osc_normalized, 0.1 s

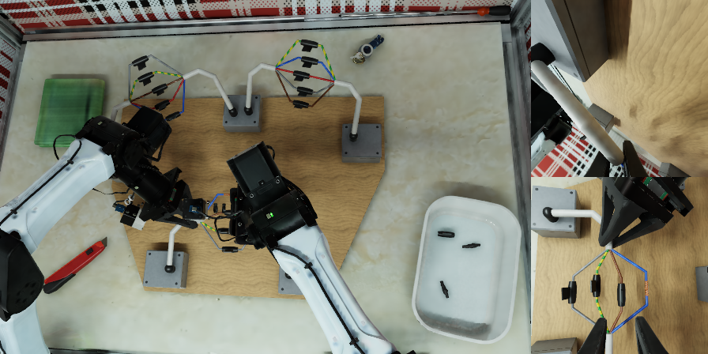R 281 -76 147, 16 52 -84, 99 -6 15, 24. L 283 25 85, -48 -51 -71, 85 -5 -53, 10. Camera 123 -238 942, 26 14 -95, 0 -99 -14

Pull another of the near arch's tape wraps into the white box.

[-0.002, 0.002, -0.008, 0.000, 0.000, 0.000, 0.43, 0.000, 0.000, 0.000, 0.000, 0.000, 0.000, 1.00]
